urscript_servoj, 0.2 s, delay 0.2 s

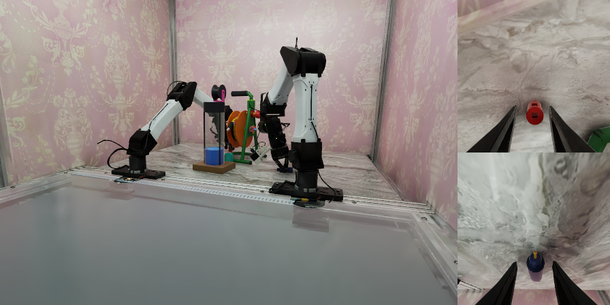R joints 34 95 51 -51 15 -66, 224 -204 20, 7 -27 -96, 98 21 1, 52. L joints -14 142 119 -38 4 7, 572 146 25, 45 -18 -87, -38 -92 0, 48. Camera -796 -343 273, 92 33 -19, 34 -94 0
servoj([0.6003, 1.6573, 0.8976, -0.8927, 0.2627, -1.1594]) # right
rq_move(114) # right
servoj([-0.2459, 2.4803, 2.0818, -0.6604, 0.0726, 0.1263]) # left
rq_move(123) # left

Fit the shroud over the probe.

servoj([0.5948, 1.6742, 0.8997, -0.8833, 0.2653, -1.1841]) # right
servoj([-0.2498, 2.4840, 2.0940, -0.6585, 0.0711, 0.1283]) # left
rq_move(124) # left
